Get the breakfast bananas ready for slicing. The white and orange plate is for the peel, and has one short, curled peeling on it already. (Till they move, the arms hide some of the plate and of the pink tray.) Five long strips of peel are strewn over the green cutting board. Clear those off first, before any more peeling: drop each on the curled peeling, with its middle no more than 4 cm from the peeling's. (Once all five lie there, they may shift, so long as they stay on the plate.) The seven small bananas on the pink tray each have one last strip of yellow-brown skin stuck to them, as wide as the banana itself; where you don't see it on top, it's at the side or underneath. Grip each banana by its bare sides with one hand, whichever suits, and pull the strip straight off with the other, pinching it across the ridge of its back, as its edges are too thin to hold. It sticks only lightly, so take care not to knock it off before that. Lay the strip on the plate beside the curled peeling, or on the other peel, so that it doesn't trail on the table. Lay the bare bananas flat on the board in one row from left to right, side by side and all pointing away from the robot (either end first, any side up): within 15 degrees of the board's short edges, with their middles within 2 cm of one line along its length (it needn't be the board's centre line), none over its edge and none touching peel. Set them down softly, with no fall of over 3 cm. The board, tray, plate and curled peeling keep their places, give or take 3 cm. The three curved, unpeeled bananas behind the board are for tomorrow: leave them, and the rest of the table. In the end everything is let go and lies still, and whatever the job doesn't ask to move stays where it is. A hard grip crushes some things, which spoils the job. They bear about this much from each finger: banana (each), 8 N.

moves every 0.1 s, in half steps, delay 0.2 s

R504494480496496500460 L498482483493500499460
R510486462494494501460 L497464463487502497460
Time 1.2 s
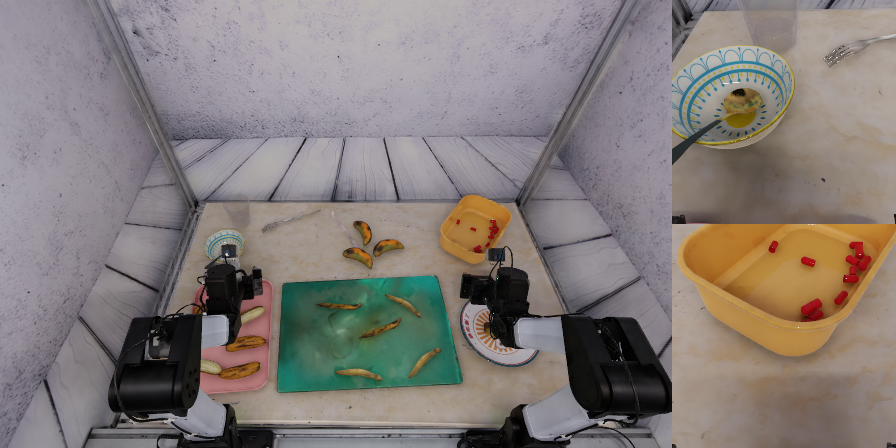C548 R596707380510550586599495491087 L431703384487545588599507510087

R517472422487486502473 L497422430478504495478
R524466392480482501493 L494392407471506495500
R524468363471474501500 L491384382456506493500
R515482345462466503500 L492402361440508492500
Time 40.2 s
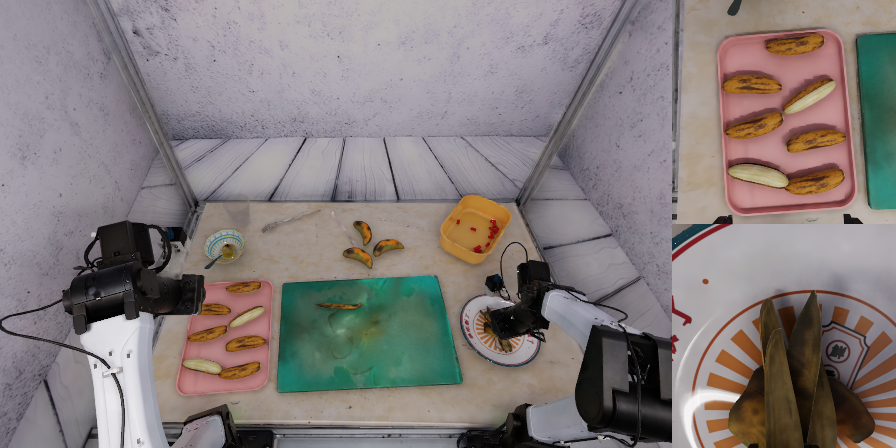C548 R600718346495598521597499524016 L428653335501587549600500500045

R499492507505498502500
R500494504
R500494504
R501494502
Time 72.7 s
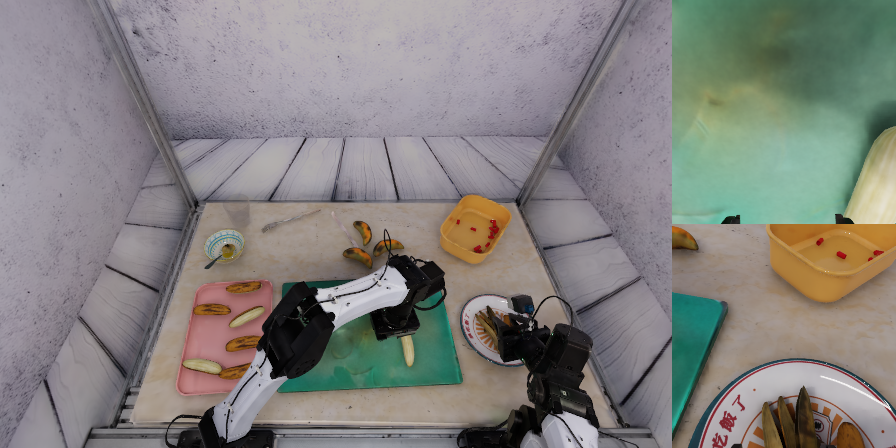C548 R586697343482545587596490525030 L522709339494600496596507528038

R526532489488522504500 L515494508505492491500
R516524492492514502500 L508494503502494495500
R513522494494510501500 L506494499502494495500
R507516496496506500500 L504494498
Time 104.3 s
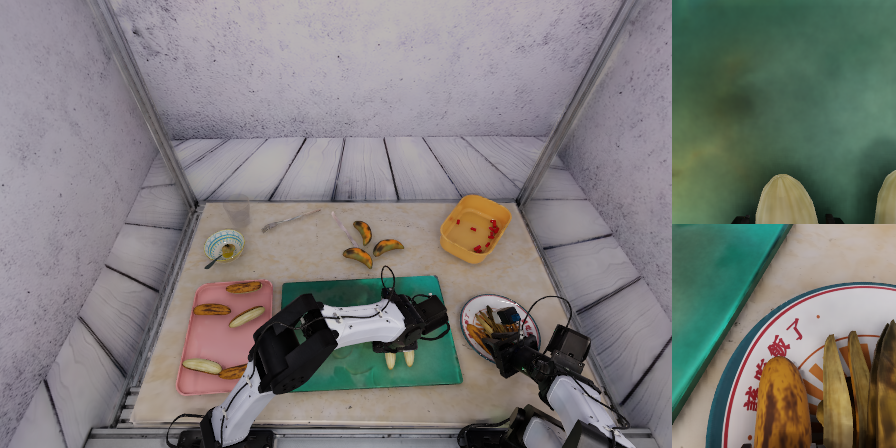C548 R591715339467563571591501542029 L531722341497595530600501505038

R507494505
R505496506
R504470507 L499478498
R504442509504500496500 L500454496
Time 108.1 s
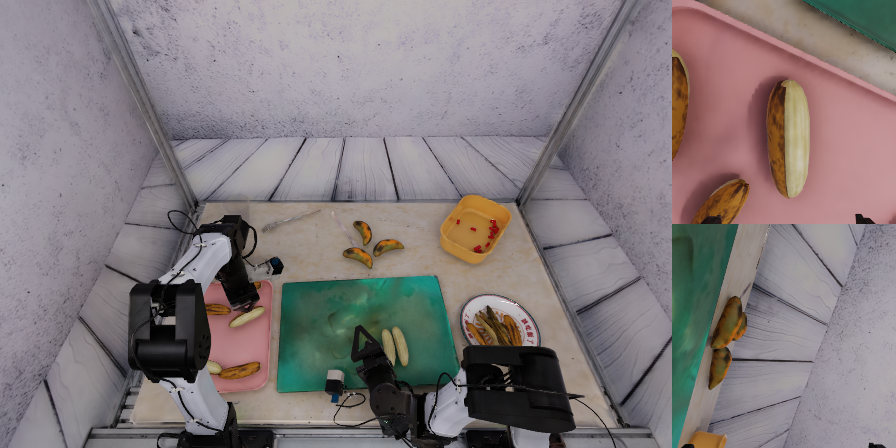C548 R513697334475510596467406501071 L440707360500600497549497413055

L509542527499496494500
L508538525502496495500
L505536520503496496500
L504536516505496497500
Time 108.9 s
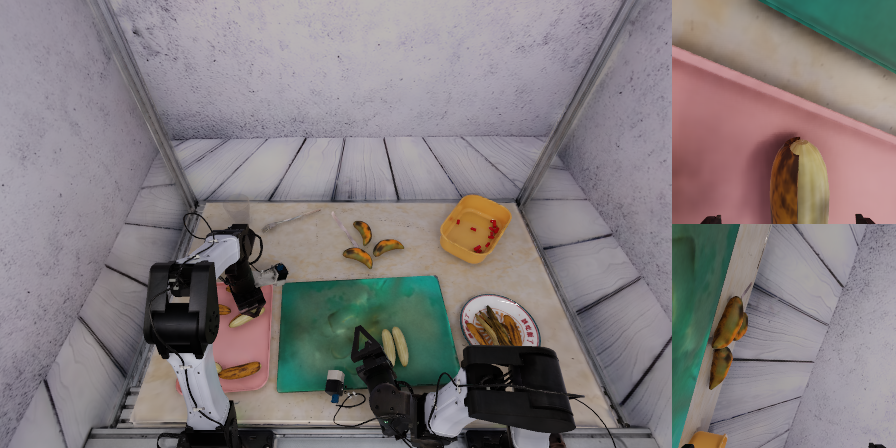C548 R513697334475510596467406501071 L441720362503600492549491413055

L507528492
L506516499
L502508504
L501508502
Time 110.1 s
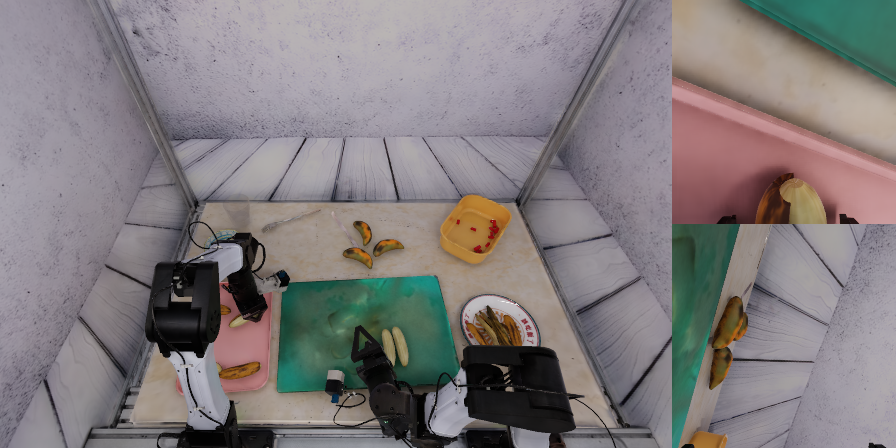C548 R513697334475510596467406501071 L442725361503600493551492414029

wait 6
L499476498
L499454498
L508408498498494501500
L518366500500488500500
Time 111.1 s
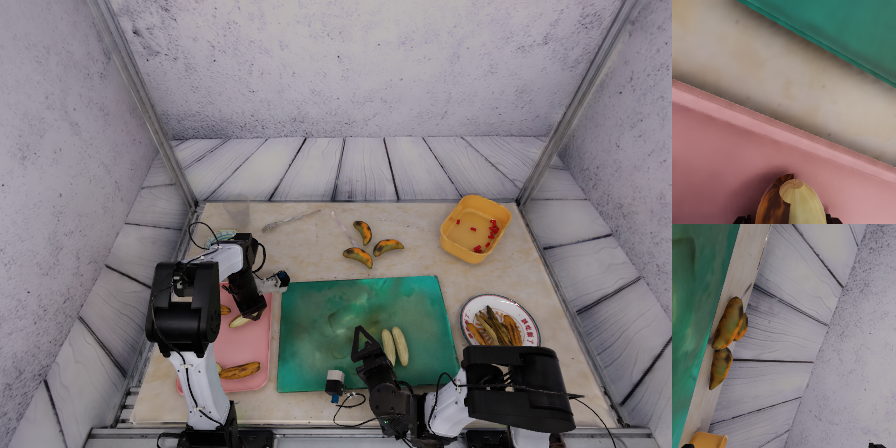C548 R512697334474510596467406501071 L442724361503600492551491414029

L564368504502456504500
L605396495496426506500
L635440480487400506500
L642464476484384508500
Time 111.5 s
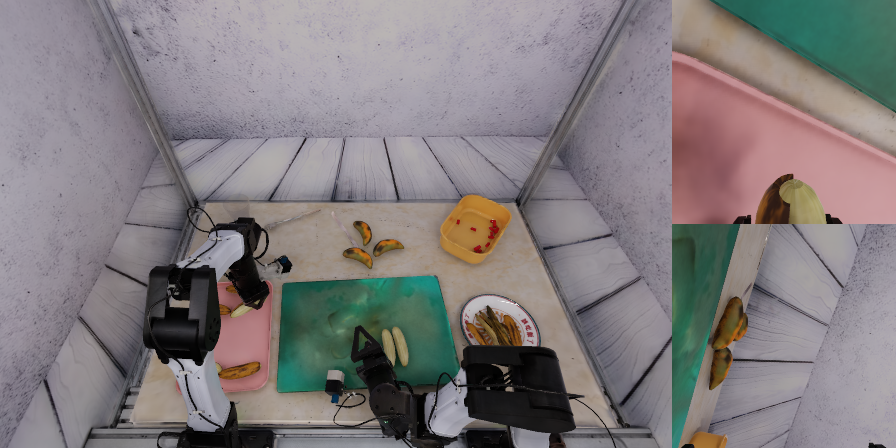C548 R512697334474510596467406501071 L451709363503600494562493422029

L635476484482372509500
L633482490483366511500
L635480493486366512500
L635478493486366512500
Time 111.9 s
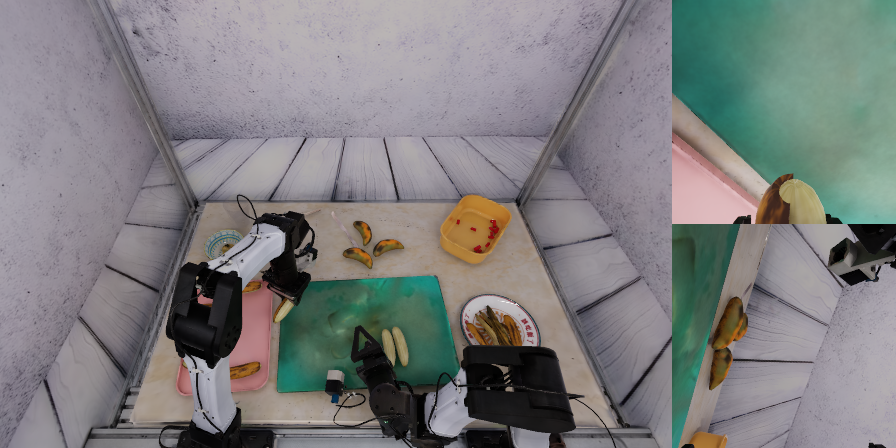C548 R512697334474510596467406501071 L476705360504599489592492462029

L629478494487372511500
L619480492486378512500
L589484494487398511500
L564486495489416510500
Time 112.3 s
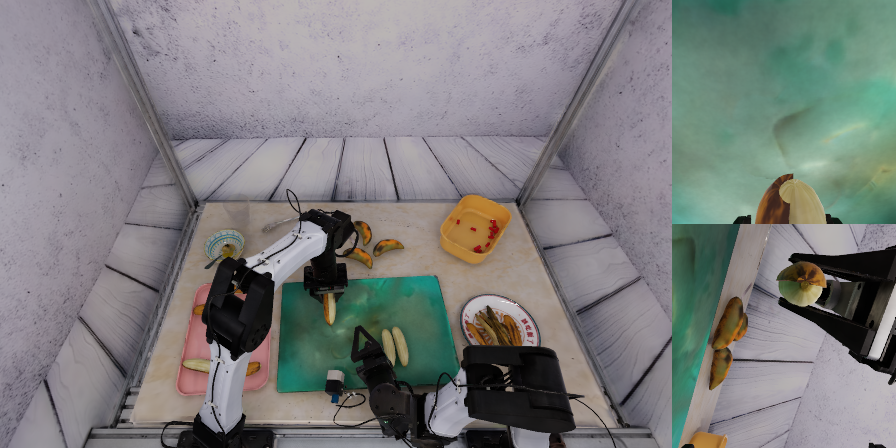C548 R512697334474510596467406501071 L499703359508599487598495519029

L529488495491444509500
L506488499495464507500
L495490503496480506500
L495492503498488505500
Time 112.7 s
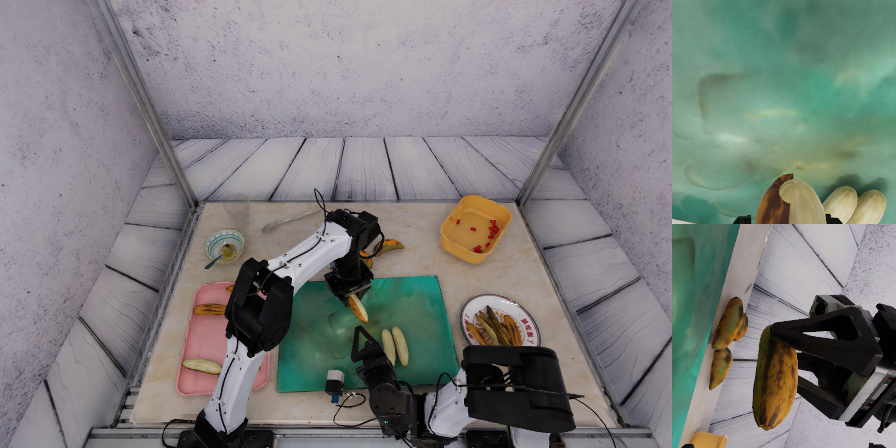C548 R512697334474510596467406501071 L508702358509598485588499548029

L496492504499494503500
L496494506
L496494504
L496496504
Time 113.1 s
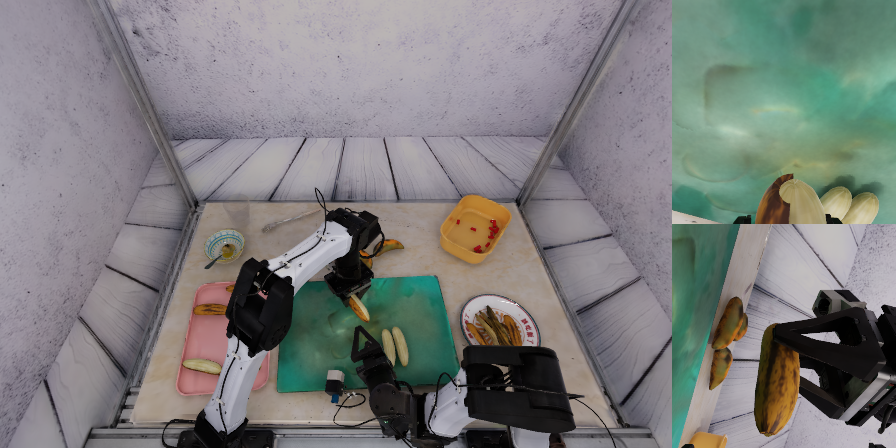C548 R512697334474510596467406501071 L508702358509598485586500552029

L495500503
L495500503
L497502504
hold
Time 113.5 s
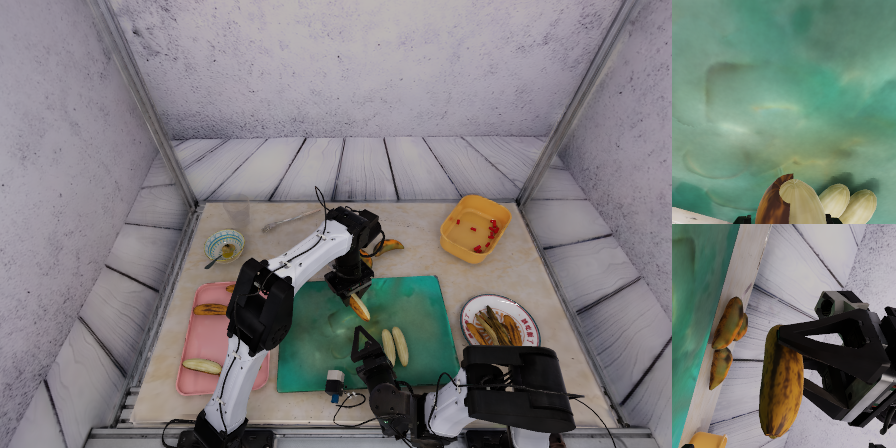C548 R512697334474510596467406501071 L508701358509598484585501552029

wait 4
R501500506495498509500
R501498511493496517500
R502498517487494524500
R504496521485494528500
R507492523484494530500
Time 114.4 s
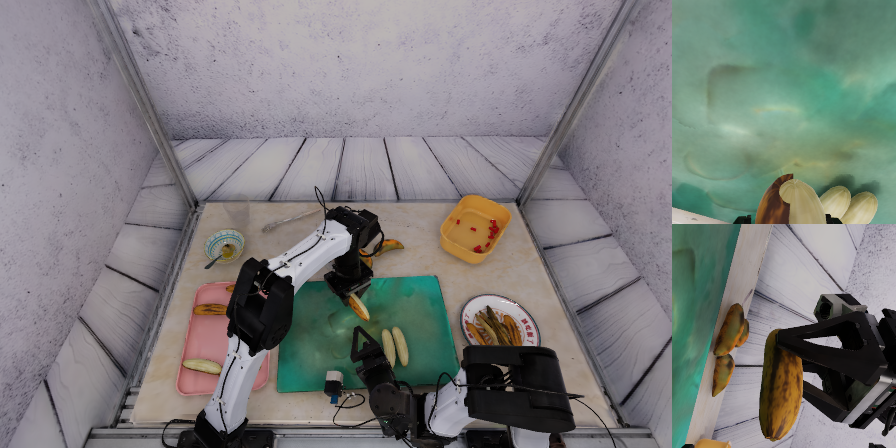C548 R511698334471511595472404503071 L508702358509598484585501552029

R508494521482492531500
R509500527486494525500
R508502534487494520500
R507504541491496513500
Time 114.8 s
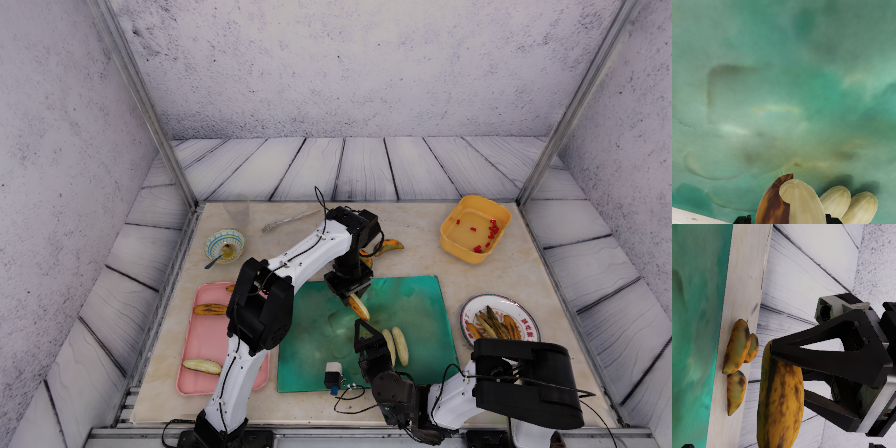C548 R511697338467514594486401509071 L508702358509598484585501552029

R503504543495496509500
R501504542496496506500
R496502542
R492496542
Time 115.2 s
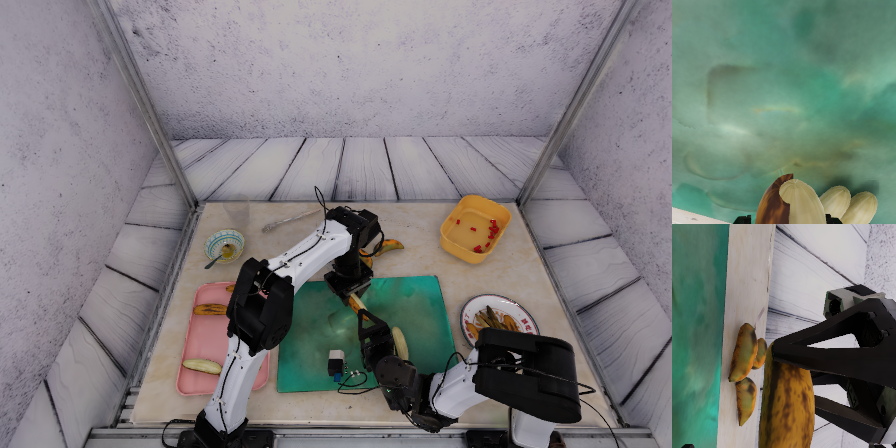C548 R513698345466516593489401513071 L508702358509598484585501552029

R490494538
R489496537502498504479
R493496535503498501479
R495494525503498501489
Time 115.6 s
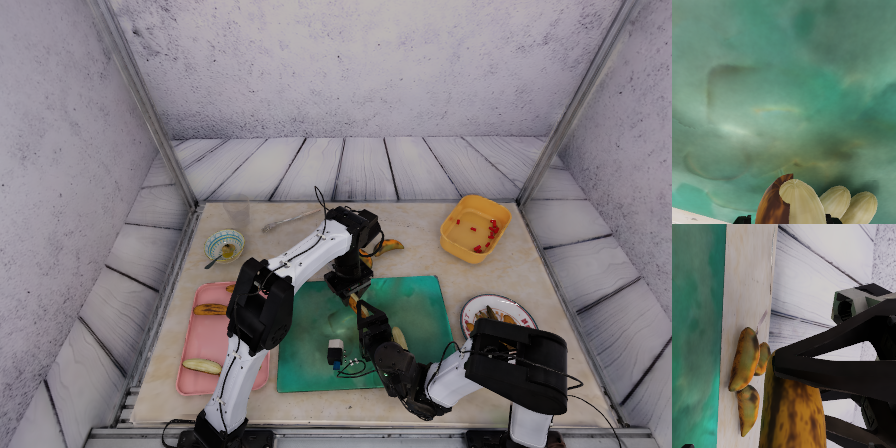C548 R511699351465517592491401515062 L508702358509598484585501552029

R499492516
R499492507
R501494506
R504492507
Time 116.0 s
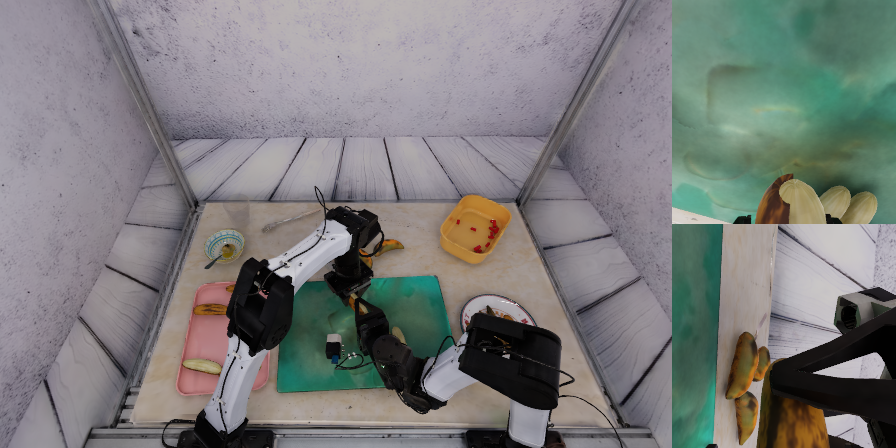C548 R510699353464517592490402515051 L508702358509598484585501552029

R504492507
R504494507
R503496505
R501498502501502502473
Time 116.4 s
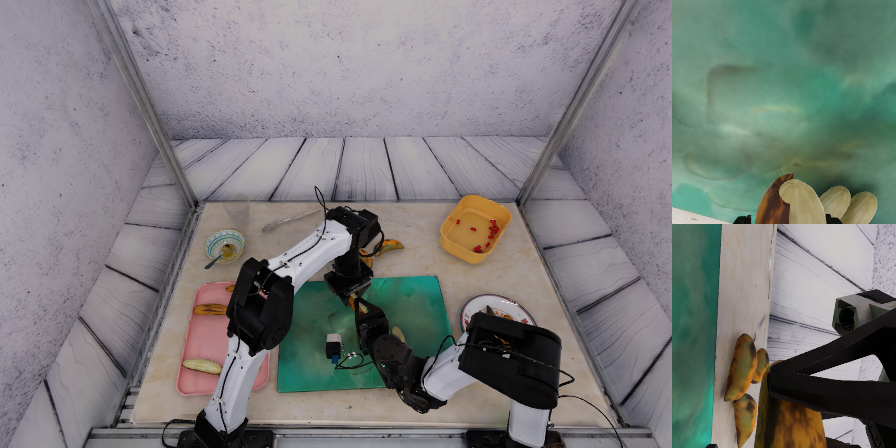C548 R511699353465516592491401514051 L508702358509598484585501552029

R500498500500500500473
R500500500500500500486
hold
hold
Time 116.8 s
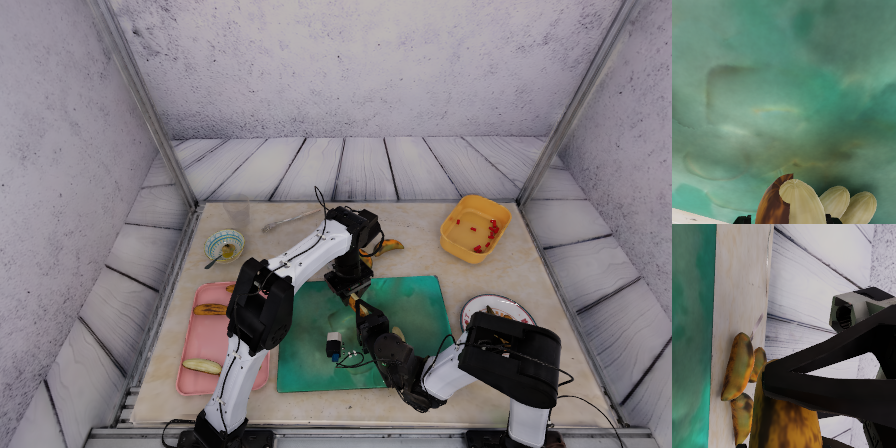C548 R511699354465516592491401513025 L508702358509598484585501552029

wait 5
L500500500500500500535
L500500500500500500535
L500500500500500500519
hold
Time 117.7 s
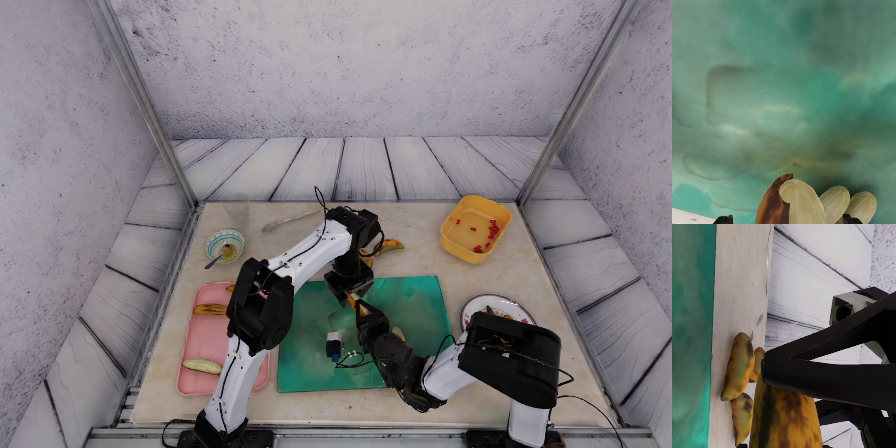C548 R511699354465516592491401513025 L508702358509598484585501552063

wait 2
R500500500493502512500
R500500500485506523500 L503502501
R500500500472508543500
R500496500464512558500
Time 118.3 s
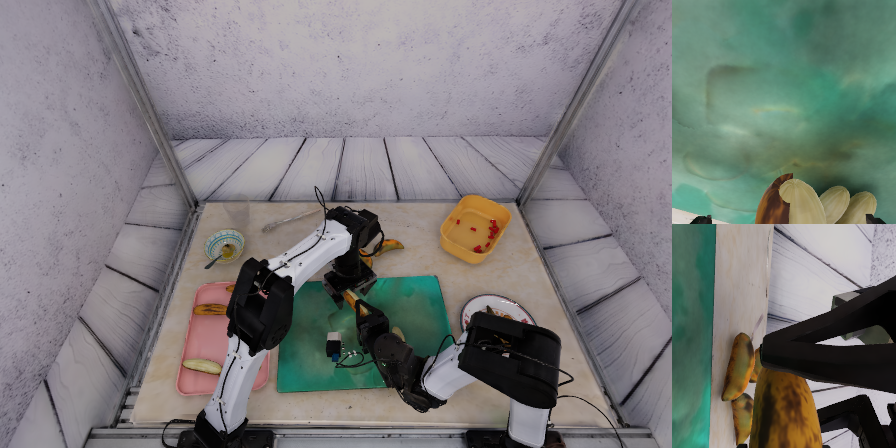C548 R511699354465517592494401516025 L508702358509598484585501552063

R499490498458514572500
R500492500453516577500
R500496500451516578500
R502500499450516579500
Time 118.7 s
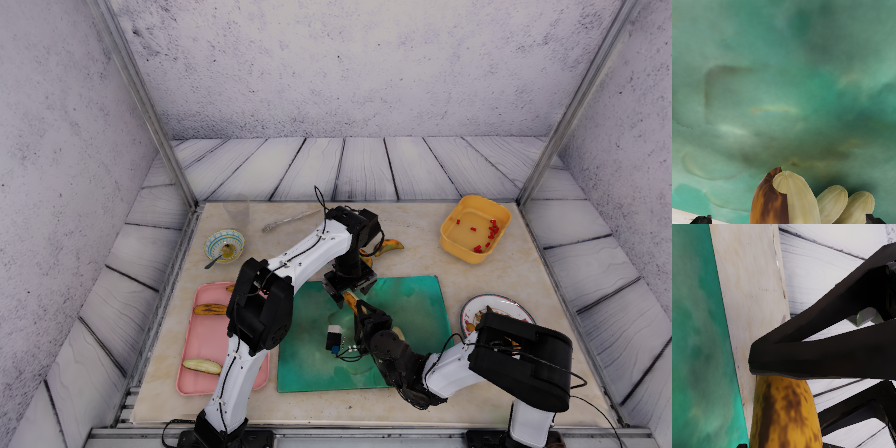C548 R511699354464523591523408532025 L508701358509598485585500552063

R499500498448516579500
R498500496449516581500
R496496497449516581500
R496494496449516581500
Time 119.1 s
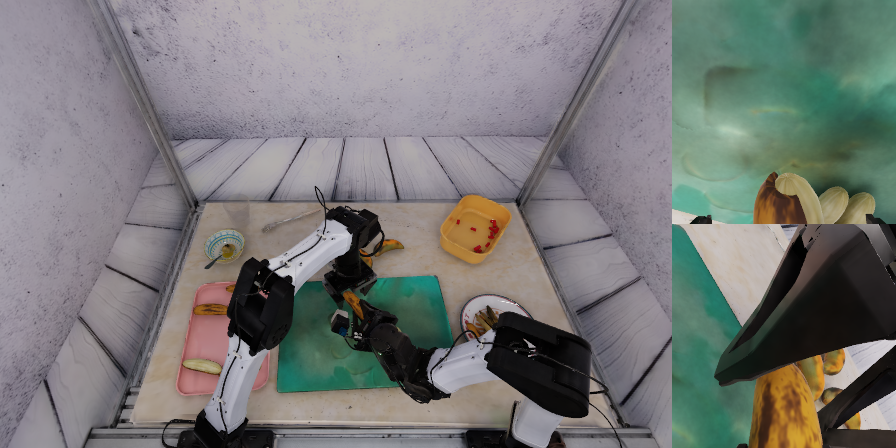C548 R511700354462531587555432548025 L508702358509598484585501552063

R496492496449516581500
R494490496451516580500
R494490496457514571500
R496490496463510561500
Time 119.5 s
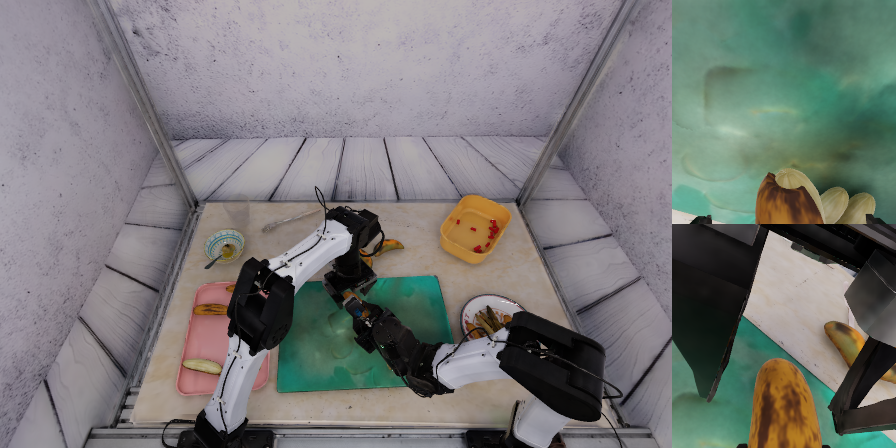C548 R511700354457536582578470555025 L508702358509598484585501552063

R496490496476506541500
R497488495486504525500
R499490494494502514500
R502490495495502509500
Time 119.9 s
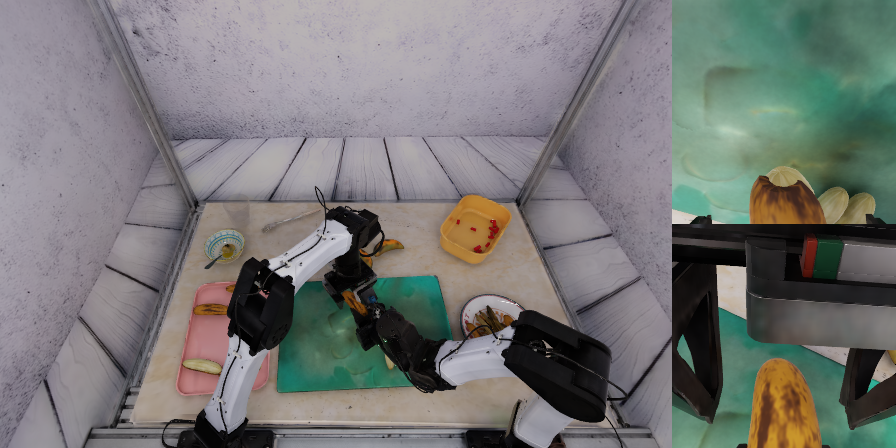C548 R510701354452538579584495553025 L508702358509598484585501552064

R503490496498500505500
R503488496
R503492496 L500500500500500500460
R504498498 L500500500500500500460
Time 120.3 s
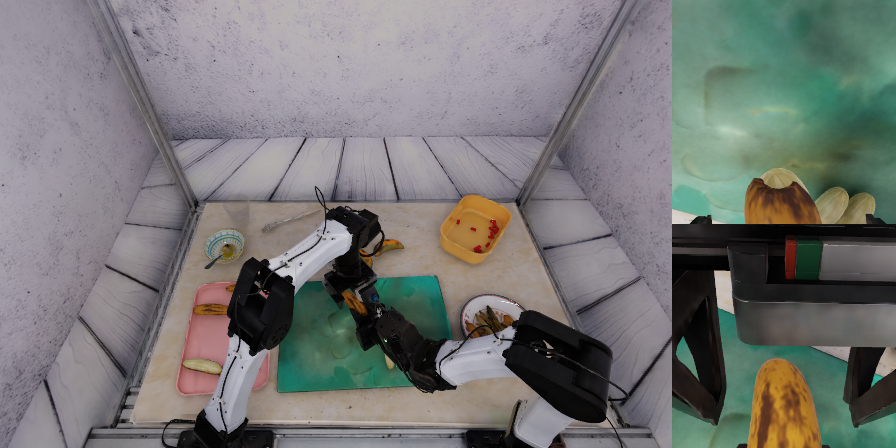C548 R510700354451537579585499553025 L508702358509598484585501552064

R504506498 L500500500500500500479
R503506496
R503506496
R503506496
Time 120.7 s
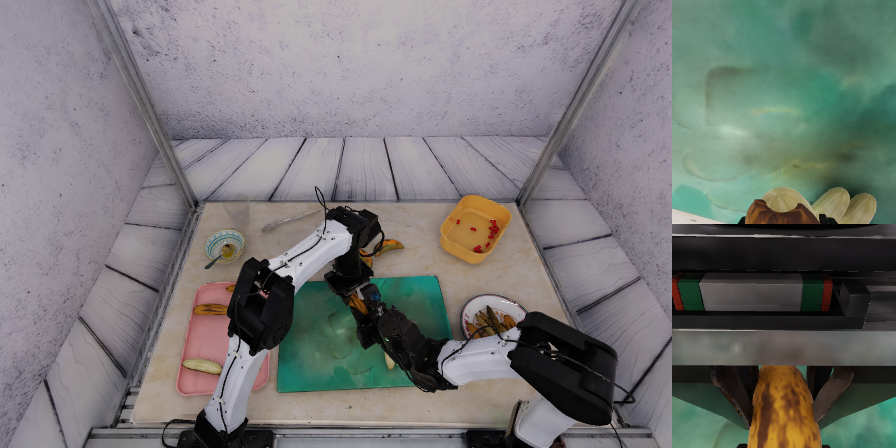C548 R510698354451536579585499553025 L508702358509598484585501552025

R503506496
R501506497
R502506499
R502504499
R502504499
R502504499
R502504499
R502504499
R502504499
R502504499
R500504500
R500504500
R500504500
R500504500
R500504500
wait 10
R499504498498500501513
R499504498498500501513
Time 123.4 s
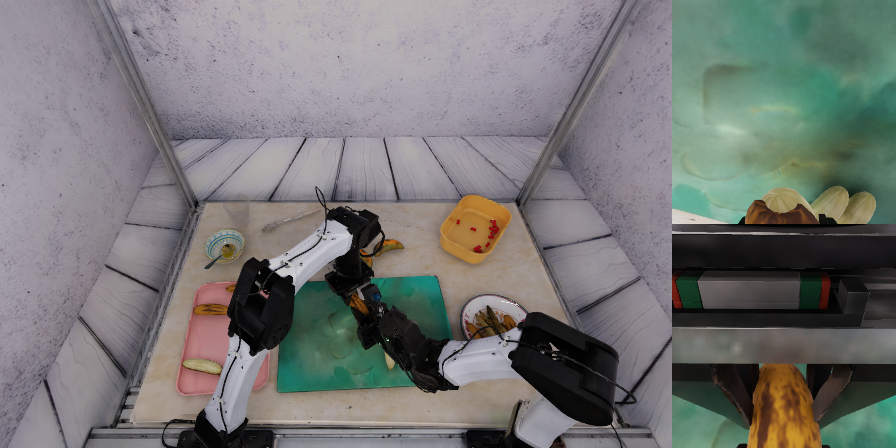C548 R510699354451537579585499553025 L508702358509598484585501552025

R500500500500502500508
R499492503 L502498495
R498490505 L501498493
R499490507 L501498493
